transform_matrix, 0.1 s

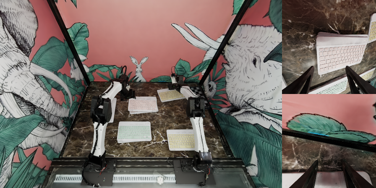R 688 -252 27, 73 15 -66, 21 -98 1, 57. L 468 137 87, 15 -34 -93, 2 -94 34, 78. Camera -132 60 869, 64 -1 -77, 0 -100 1
right matrix: 0.648 0.208 0.733 0.688 0.142 -0.978 0.152 -0.252 0.748 0.005 -0.664 0.027; gripper: 0.057
left matrix: 0.989 0.016 0.148 0.468 0.066 -0.939 -0.337 0.137 0.133 0.343 -0.930 0.087; gripper: 0.078

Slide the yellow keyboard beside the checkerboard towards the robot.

right matrix: 0.659 0.199 0.725 0.685 0.134 -0.980 0.147 -0.248 0.740 0.001 -0.673 0.011
left matrix: 0.990 0.021 0.138 0.464 0.066 -0.940 -0.334 0.137 0.122 0.340 -0.933 0.090; gripper: 0.077
